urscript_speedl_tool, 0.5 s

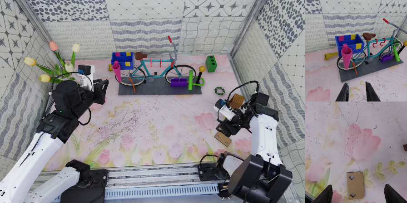R 322 744 325, -26 91 31, 73 -2 68, 70. L -200 552 419, 34 30 89, 94 -11 -32, 21. Camera 858, -1 86 51, 100 1 0

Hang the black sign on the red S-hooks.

speedl(in_tool([-0.044, 0.008, 0.025, 0.01, -0.15, -0.04]), a=5) # right
rq_move(52) # right
speedl(in_tool([0.010, -0.022, -0.041, -0.07, -0.07, -0.02]), a=5) # left
rq_move(190) # left
